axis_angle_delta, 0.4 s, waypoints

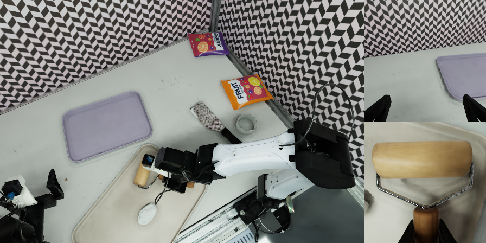R 205 -62 35, 31 33 -89, 72 -70 -1, 27. L 368 282 113, 96 -22 -15, -22 -98 -2, 93. Camera -3 -5 804, 42 -23 -88, -48 -87 -1

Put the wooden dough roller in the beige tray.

right position: 0.7 0.5 -0.8; rotation: 0.53 -0.80 -0.27 2.6; gripper: 1.0
left position: 0.0 0.0 0.0
